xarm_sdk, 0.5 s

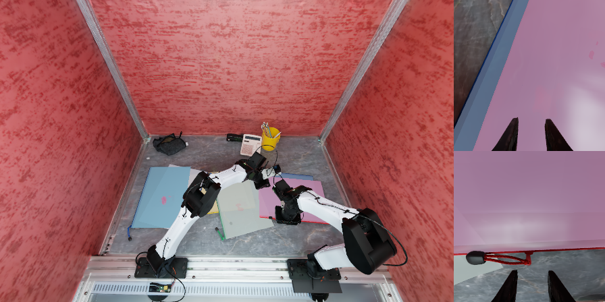R 180 -213 39, -4 -2 -100, -11 -99 2, 28. L 380 -165 44, 11 -65 -75, -98 -18 1, 26. Camera -120 52 904, 64 0 -77, 1 -100 1
right.set_servo_cartesian([180.2, -212.6, 39.0, 178.7, 2.4, -6.3])
right.set_gripper_position(264)
left.set_servo_cartesian([379.9, -165.4, 44.0, 179.2, -41.3, -79.1])
left.set_gripper_position(244)

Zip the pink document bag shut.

right.set_servo_cartesian([189.4, -209.2, 20.6, 179.9, 1.0, -5.7])
right.set_gripper_position(269)
left.set_servo_cartesian([380.4, -164.4, 29.5, 179.1, -41.2, -78.7])
left.set_gripper_position(240)
